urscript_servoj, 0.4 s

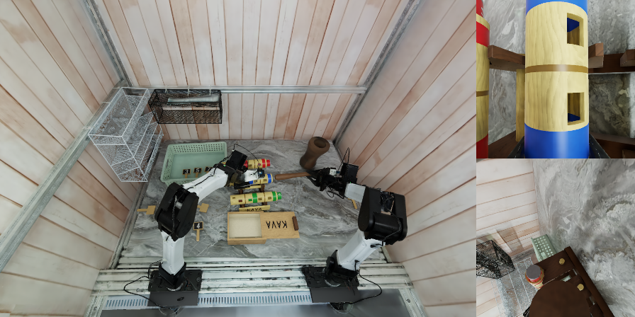R joints -18 101 51 7 -54 68, 424 -296 114, 65 64 -40, -47 -7 -88, 22. L joints -33 113 84 -28 10 54, 401 8 104, 36 -44 -82, -93 -8 -37, 46. Camera -118 62 904, 63 -1 -77, -2 -100 0
servoj([-0.3063, 1.7684, 0.8930, 0.1261, -0.9346, 1.1903]) # right
rq_move(195) # right
servoj([-0.5706, 1.9641, 1.4688, -0.4824, 0.1775, 0.9443]) # left
rq_move(130) # left

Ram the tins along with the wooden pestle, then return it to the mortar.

servoj([-0.3317, 1.8082, 0.9313, 0.0485, -0.9491, 1.1617]) # right
rq_move(226) # right
servoj([-0.5601, 2.0383, 1.6069, -0.6385, 0.2496, 0.9191]) # left
rq_move(161) # left
